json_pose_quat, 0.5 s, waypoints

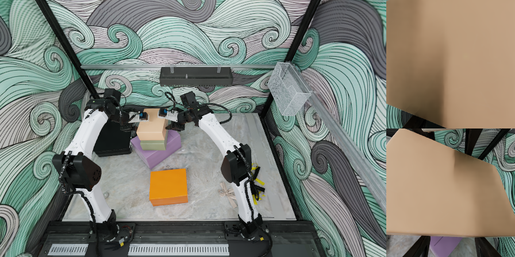R 435 62 265, 24 78 -58, 93 -2 36, 57. L 437 207 257, 36 -47 -81, -91 0 -41, 56. Camera -129 -65 882, 65 0 -76, -1 -100 0
{"right": {"position": [0.435, 0.062, 0.265], "rotation": [0.182, -0.573, -0.677, -0.423], "gripper": 0.057}, "left": {"position": [0.437, 0.207, 0.257], "rotation": [0.021, 0.634, -0.708, 0.311], "gripper": 0.056}}

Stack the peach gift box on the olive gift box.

{"right": {"position": [0.441, 0.072, 0.231], "rotation": [0.184, -0.561, -0.684, -0.428], "gripper": 0.056}, "left": {"position": [0.431, 0.206, 0.231], "rotation": [0.057, 0.631, -0.705, 0.317], "gripper": 0.055}}
